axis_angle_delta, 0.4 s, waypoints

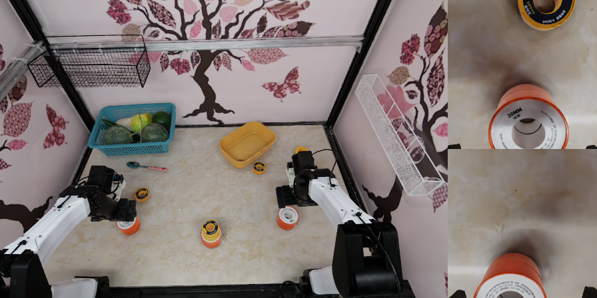R 284 -294 93, 27 1 -96, 4 -100 0, 84. L 251 293 90, 26 -1 -97, -2 -100 1, 83. Camera -131 -61 875, 64 0 -76, -2 -100 -2

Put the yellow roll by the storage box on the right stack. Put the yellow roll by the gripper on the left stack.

right position: 14.7 -5.8 -0.2; rotation: -0.06 -0.43 -0.90 7.5; gripper: 7.7
left position: 0.1 12.5 0.8; rotation: 0.02 0.06 1.00 17.8; gripper: 7.7
